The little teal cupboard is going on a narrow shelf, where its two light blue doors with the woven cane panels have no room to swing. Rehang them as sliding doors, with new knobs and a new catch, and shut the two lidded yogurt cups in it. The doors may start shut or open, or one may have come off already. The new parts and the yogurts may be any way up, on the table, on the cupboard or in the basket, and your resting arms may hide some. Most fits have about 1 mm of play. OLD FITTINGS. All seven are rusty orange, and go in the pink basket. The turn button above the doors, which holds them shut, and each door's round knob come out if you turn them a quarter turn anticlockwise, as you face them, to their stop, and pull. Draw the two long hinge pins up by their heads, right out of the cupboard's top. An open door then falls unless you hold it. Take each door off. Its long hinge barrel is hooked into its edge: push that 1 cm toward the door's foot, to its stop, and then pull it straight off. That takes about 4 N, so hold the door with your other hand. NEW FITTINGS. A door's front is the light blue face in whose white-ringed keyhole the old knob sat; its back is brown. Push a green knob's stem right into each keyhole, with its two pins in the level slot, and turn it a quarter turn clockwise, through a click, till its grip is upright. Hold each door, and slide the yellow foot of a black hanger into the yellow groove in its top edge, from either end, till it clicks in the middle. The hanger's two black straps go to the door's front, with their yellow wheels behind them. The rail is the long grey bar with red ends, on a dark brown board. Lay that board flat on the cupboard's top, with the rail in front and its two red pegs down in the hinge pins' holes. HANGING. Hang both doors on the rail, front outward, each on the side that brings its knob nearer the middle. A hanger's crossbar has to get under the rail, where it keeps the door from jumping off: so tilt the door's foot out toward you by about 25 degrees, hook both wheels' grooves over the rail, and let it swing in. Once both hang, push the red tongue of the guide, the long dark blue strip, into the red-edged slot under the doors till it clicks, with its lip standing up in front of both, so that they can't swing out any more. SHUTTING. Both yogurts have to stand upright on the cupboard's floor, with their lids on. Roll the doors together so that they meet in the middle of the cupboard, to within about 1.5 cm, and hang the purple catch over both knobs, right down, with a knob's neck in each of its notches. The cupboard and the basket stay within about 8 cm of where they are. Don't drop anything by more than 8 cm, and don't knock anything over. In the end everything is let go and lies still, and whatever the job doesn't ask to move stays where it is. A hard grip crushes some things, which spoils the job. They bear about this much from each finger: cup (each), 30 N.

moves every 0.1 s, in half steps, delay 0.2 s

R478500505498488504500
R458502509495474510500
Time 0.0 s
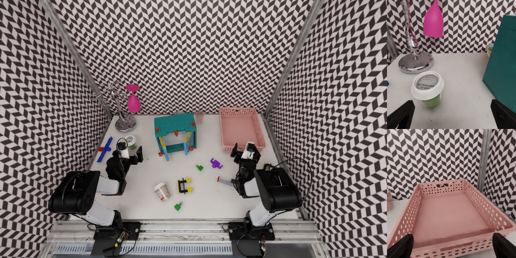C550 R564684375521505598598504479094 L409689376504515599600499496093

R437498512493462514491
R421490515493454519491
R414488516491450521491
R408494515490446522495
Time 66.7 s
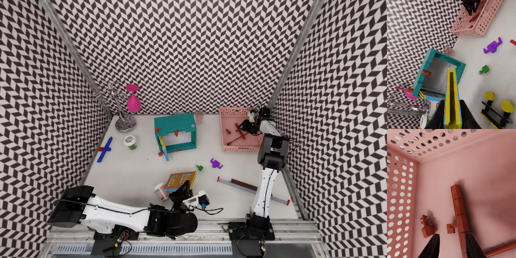C550 R571706424457573553586551500032 L489671318528520594545584469014

R516416405503466479505
R510440426504474483500
R506460418500472484507
R507470413499470483507
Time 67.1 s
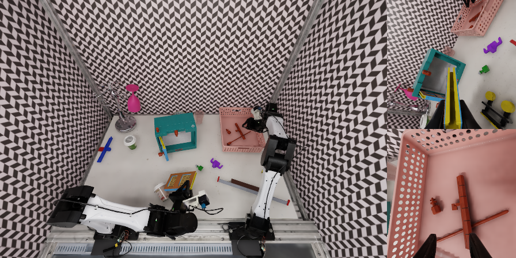C550 R575694416458576549589544508040 L489671318528520594545584469014

R513466402496466480500
R521458395499464477507
R522454394499462474506
R516460402499464477500
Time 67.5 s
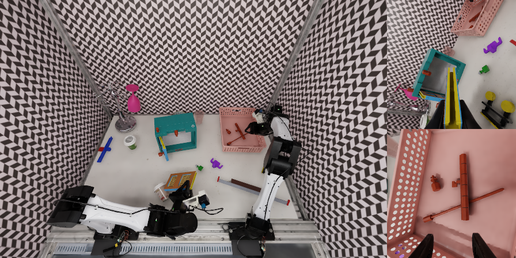C550 R577693405457580541590538518048 L489671318528520594545584469014

R516468402498462476507
R518476398495458475507
R514482412495464478500
R519484408495462475506
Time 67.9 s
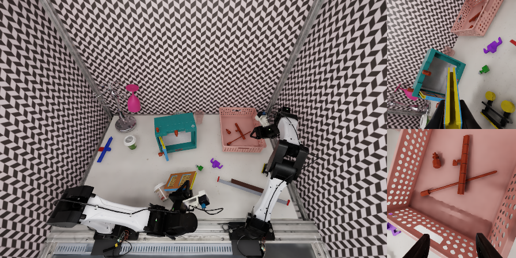C550 R582689393461585535590528532057 L489671318528520594545584469014

R522486402494458474506
R513484420496466480500
R519488421496464477507
R521494419496460474507
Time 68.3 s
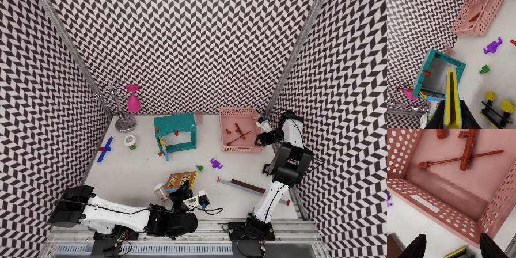C550 R586689382466590526587519546064 L489671318528520594545584469014

R527504411494456471510
R531508410492452470506
R534514416491452468509
R534520423493450467506
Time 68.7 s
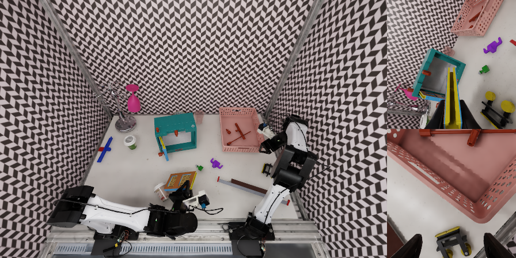C550 R591691372473595519579511560075 L489671318528520594545584469014

R532524436494452468509
R531522450495456470507
R528518463498462473500
R519504473500472482500
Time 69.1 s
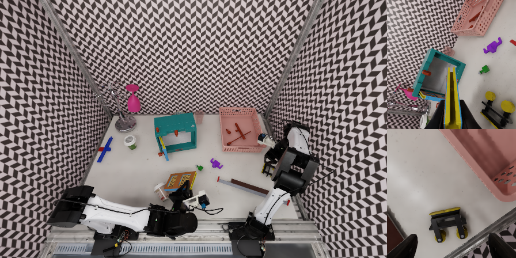C550 R596697362484598509566504575086 L489671318528520594545584469014

R512502477500478484505
R507500478501484489505
R502502475498486491500
R500502476496486493500
